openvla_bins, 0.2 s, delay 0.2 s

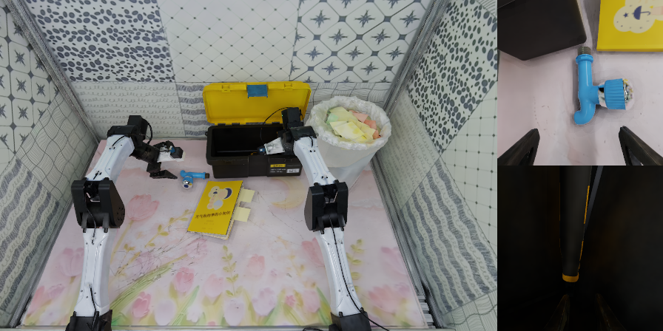R 142 -76 1114, -2 5 100, -26 -96 4, 24. L -265 3 1054, 61 36 71, -9 92 -39, 77. Camera 884, 0 -63 -78

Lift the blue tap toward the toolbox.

127 126 126 129 128 128 76 128 128 128 128 128 128 228
